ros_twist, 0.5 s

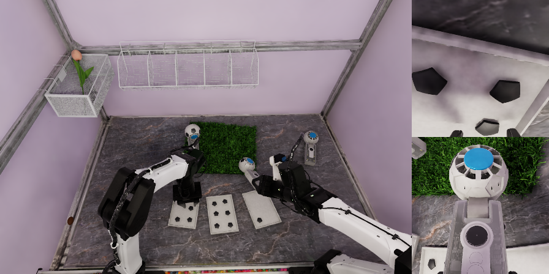R 290 -134 115, 60 44 -67, 7 -86 -50, 47. L 255 128 28, -15 -5 -99, 10 -99 3, 32. Camera -120 67 878, 64 -1 -77, -2 -100 -1

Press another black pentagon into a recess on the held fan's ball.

right_twist: {linear: {x: 0.002, y: -0.001, z: 0.001}, angular: {x: 0.00, y: -0.01, z: -0.01}}
right_gripper: {position: 0.001}
left_twist: {linear: {x: -0.004, y: 0.000, z: -0.007}, angular: {x: 0.03, y: 0.02, z: 0.00}}
left_gripper: {position: 0.031}
